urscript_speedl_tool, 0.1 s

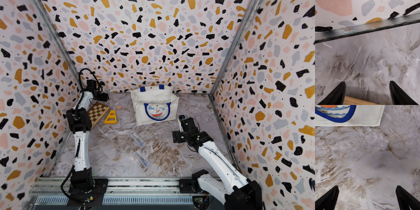R 157 735 399, -12 82 56, 98 0 20, 88. L -434 824 783, 9 81 58, 98 2 -18, 68. Camera 884, 1 76 65, 100 -2 0

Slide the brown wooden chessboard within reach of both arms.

speedl(in_tool([0.000, 0.000, 0.000, 0.00, 0.00, 0.00]), a=5) # right
rq_move(8) # right
speedl(in_tool([-0.022, 0.004, 0.029, 0.01, -0.04, -0.02]), a=5) # left
rq_move(65) # left
